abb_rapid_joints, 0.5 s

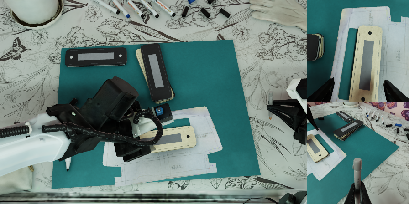R joints -41 84 37 -46 -62 -93, 248 -319 108, 56 68 -47, 77 -63 1, 8. L joints -51 97 51 -12 14 26, 221 -23 58, 13 -56 -82, -98 -19 -3, 77. Camera 23 -24 712, 39 -3 -92, -7 -100 0
T_ROB_R: MoveAbsJ [-41.1,83.7,37.4,-46.1,-62.4,-93.1], vmax, fine, tool0;
T_ROB_R: g_MoveTo 7.6;
T_ROB_L: MoveAbsJ [-50.7,97.0,51.0,-11.9,14.0,25.8], vmax, fine, tool0;
T_ROB_L: g_MoveTo 77.0;

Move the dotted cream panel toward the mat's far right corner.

T_ROB_R: g_MoveTo 0.0;
T_ROB_L: MoveAbsJ [-52.1,102.8,52.7,-6.4,17.8,29.7], vmax, fine, tool0;
T_ROB_L: g_MoveTo 77.9;
